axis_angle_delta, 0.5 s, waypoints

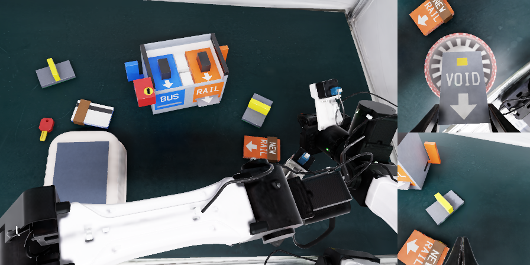R 327 -299 100, 78 22 -59, 27 -96 0, 0. L 130 -169 129, 25 -23 -94, -68 -73 0, 54. Camera 1 2 714, 43 -10 -90, -5 -99 9

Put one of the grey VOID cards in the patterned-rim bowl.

right position: 0.0 0.0 0.0
left position: 0.2 0.2 -2.5; rotation: 0.67 -0.12 0.73 0.3; gripper: 4.8
